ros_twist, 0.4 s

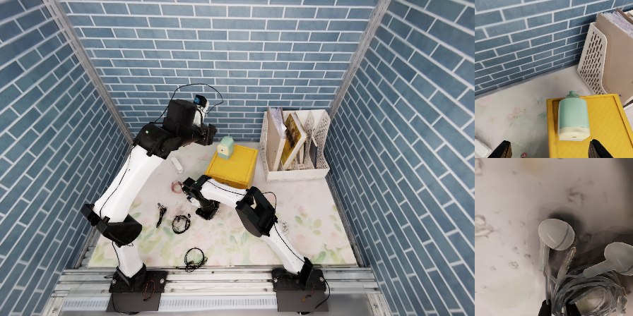R 258 49 21, -4 -7 -100, 84 -54 0, 12. L 416 46 415, 78 -33 -53, -39 -92 0, 59. Camera -117 -51 891, 64 -2 -77, -1 -100 2

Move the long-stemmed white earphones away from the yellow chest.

right_twist: {linear: {x: 0.002, y: 0.001, z: 0.120}, angular: {x: 0.01, y: -0.01, z: 0.01}}
right_gripper: {position: 0.000}
left_twist: {linear: {x: 0.000, y: 0.000, z: -0.001}, angular: {x: 0.00, y: 0.00, z: 0.00}}
left_gripper: {position: 0.058}
